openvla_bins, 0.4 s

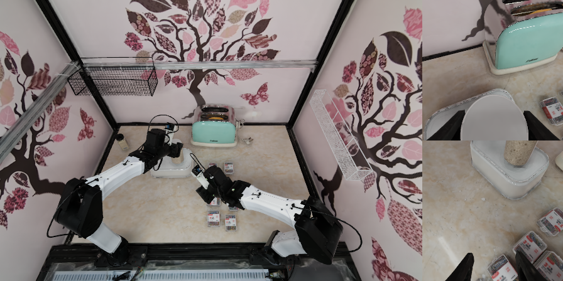R -40 204 821, -53 12 84, 63 -60 49, 50. L -175 16 906, 29 -23 93, 94 27 -23, 64. Camera 899, -1 -64 -77

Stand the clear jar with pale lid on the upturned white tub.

128 128 128 128 128 128 138 126 142 141 123 124 128 144
